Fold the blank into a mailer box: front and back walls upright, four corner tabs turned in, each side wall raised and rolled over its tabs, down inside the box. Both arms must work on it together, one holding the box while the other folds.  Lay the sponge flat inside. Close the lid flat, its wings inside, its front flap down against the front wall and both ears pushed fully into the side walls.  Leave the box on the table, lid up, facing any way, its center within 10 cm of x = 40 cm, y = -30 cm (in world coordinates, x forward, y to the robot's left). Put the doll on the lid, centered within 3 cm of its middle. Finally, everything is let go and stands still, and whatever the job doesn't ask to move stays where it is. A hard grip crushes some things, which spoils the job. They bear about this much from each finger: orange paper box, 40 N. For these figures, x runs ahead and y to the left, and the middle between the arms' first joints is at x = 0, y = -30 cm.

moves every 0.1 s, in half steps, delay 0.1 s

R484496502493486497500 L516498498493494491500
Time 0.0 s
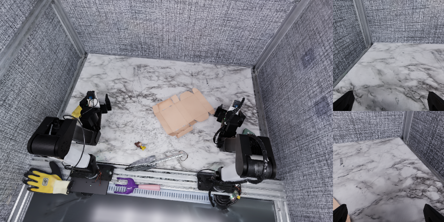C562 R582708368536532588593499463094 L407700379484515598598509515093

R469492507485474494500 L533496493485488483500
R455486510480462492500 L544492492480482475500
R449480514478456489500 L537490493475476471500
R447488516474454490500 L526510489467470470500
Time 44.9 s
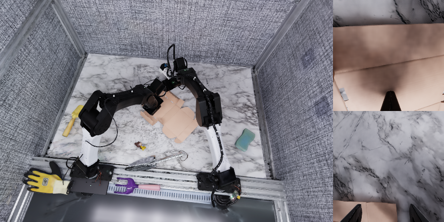C562 R492725412442578522566530569058 L484729375521596520566471569000

R495518496 L448586441469498529500
R497516497 L448586441469498529500
R499512497 L448586441469498529500
R498504499 L449586439469498529500
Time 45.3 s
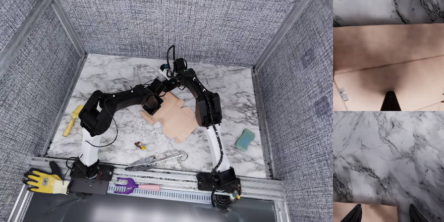C562 R491726411441578521565531569059 L484729375521596520566471569000

R499504497 L448586441469498529500
R499504497 L448586441469498529500
R495510491 L448586441469498529500
R491514486 L448586441469498529500
R491514484 L448586441469498529500
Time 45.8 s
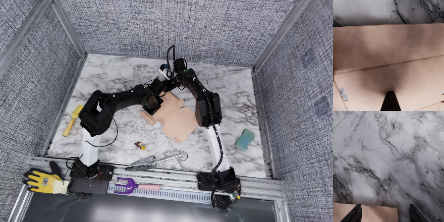C562 R491726412440577522565531570059 L484729375521596520566471569000

R495512481495500496500 L448586441469498529500
R486512469493500495500 L448586441469498529500
R476514456491500494500 L448586441469498529500
R478514457491500494500 L448586441469498529500
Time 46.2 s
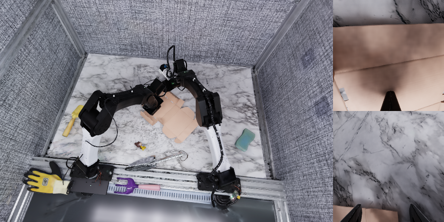C562 R490726412439575524564530571059 L484729375521596520566471569000

R482512463490500494500 L448586441469498529500
R492502467490500494500 L448586441469498529500
R502492467488502491500 L448586441469498529500
R504482463490502487500 L448586441469498529500
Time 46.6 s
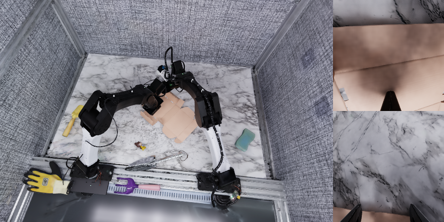C562 R487726410438575524563530571059 L484729375521596520566471569000

R502470458492500486500 L448586441469498529500
R499466454496500477495 L448586441469498529500
R497460447499498470495 L448586441469498529500
R497464443501496464495 L448586441469498529500
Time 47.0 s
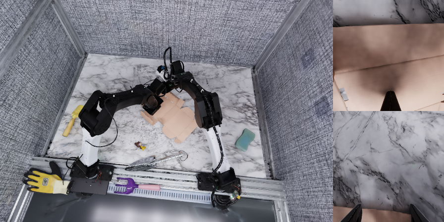C562 R488725409442578526566525571057 L484729375521596520566471569000

R494468438502494462494 L448586441469498529500
R498476445501494466495 L448586441469498529500
R501484453497494469494 L448586441469498529500
R508490462496494473494 L448586441469498529500
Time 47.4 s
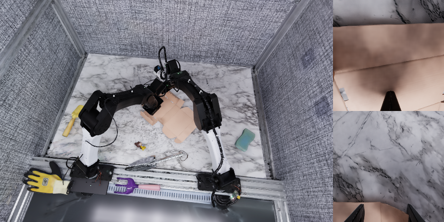C562 R488722408455583532569510571052 L484729375521596520566471569000

R509492465494494476494 L448586441469498529500
R511492468492494482494 L448586441469498529500
R510492469491496486494 L448586441469498529500
R509492471489496489494 L448586441469498529500
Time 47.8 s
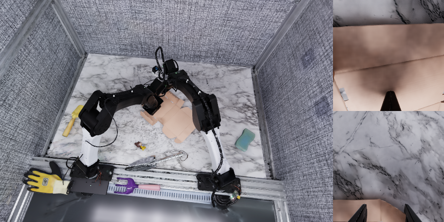C562 R488721407461586533569504572045 L484729375521596520566471569000

R509496471491498490494 L448586441469498529500
R510498474491498490494 L448586441469498529500
R510500474491498490494 L448586441469498529500
R508500473490498492494 L448586441469498529500
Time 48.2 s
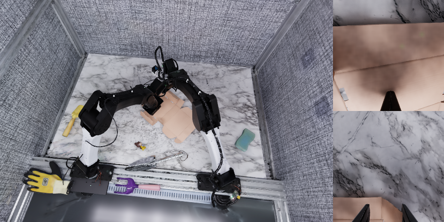C562 R488721407461586533568503573038 L484729375521596520566471569000

R508500473490498492494 L448586441469498529500
R508502473490500494494 L448586441469498529500
R508502473490500494494 L448586441469498529500
R508504475489500496494 L448586441469498529500
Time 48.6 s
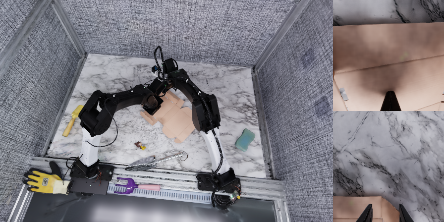C562 R488720407462587533568502573032 L484729375521596520566471569000

R508504475489500496494 L448586441469498529500
R509506478489500496494 L448586441469498529500
R511508478489500496494 L448586441469498529500
R511510478491500496494 L448586441469498529500
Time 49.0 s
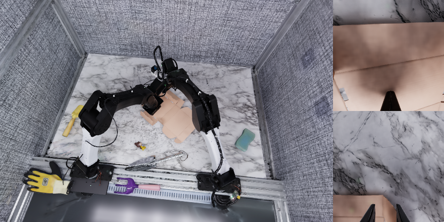C562 R488719406463587533568502574025 L484729375521596520566471569000

R512510481491502496494 L448586441469498529500
R512512481491502496494 L448586441469498529500
R512512481491502496494 L448586441469498529500
R512514481491500496494 L448586441469498529500
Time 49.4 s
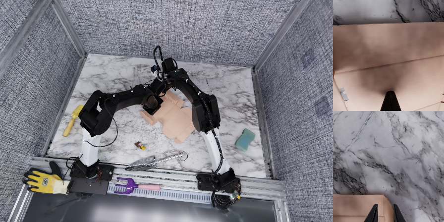C562 R488719406463587532568502574018 L484729375521596520566471569000

R512514481491500496494 L448586441469498529500
R511514483491502496494 L448586441469498529500
R511516483491502496495 L448586441469498529500
R511516483491502496495 L448586441469498529500
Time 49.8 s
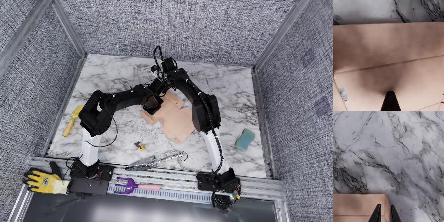C562 R487719406463587532568502574012 L484729375521596520566471569000

R513516484491502496495 L448586441469498529500
R513516484491502496500 L448586441469498529500
R513518484491502496500 L448586441469498529500
R514518486491502496500 L448586441469498529500
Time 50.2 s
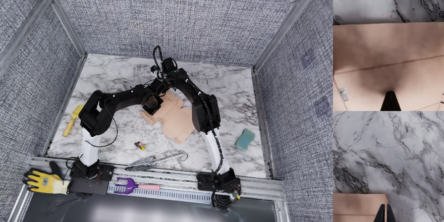C562 R487718405462587532567502574003 L484729375521596520566471569000

R514518486491502496500 L448586441469498529500
R516518487491502496500 L448586441469498529500
R515518489491502496496 L448586441469498529500
R515518489491502496500 L448586441469498529500
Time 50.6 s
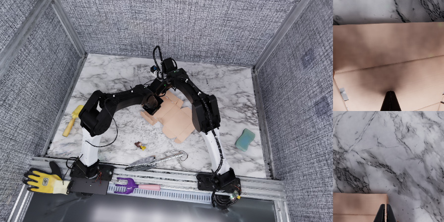C562 R487718405462587532567502574002 L484729375521596520566471569000

R515518489491502494500 L448586441469498529500
R517518489491502494500 L448586441469498529500
R517518489491504494500 L448586441469498529500
R519518490491504494507 L448586441469498529500
